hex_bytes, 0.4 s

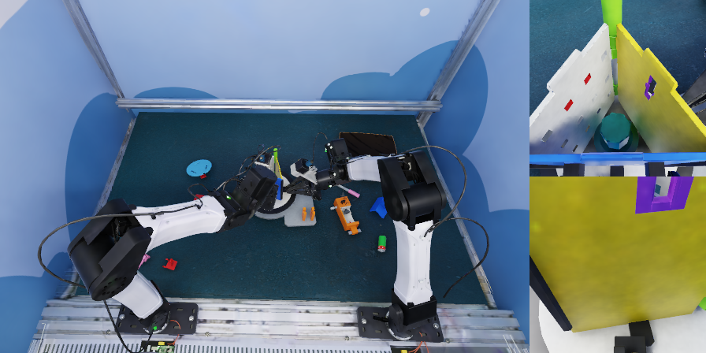R 79 798 499, -90 43 -4, -5 0 100, 7. L -1 715 462, 27 62 74, 94 -1 -33, 50. Camera 847, 0 82 57, 100 0 0

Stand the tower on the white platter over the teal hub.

7FE80C7F97F07FD810FA68027AF80568B7F2934A78
